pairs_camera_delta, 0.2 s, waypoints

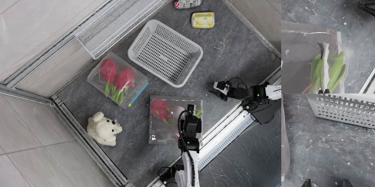R 387 -31 1300, -79 -24 57, 34 -94 8, 39. L 275 128 1250, 33 -39 86, 94 4 -35, 2. Camera 1351, 0 -14 -99

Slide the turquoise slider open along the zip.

R: position x=+2 y=+25 z=+1 rotation rx=-1.0 ry=+2.0 rz=+0.0 grip=-1 | L: position x=-13 y=-15 z=+4 rotation rx=+2.0 ry=-3.5 rz=-6.3 grip=-2
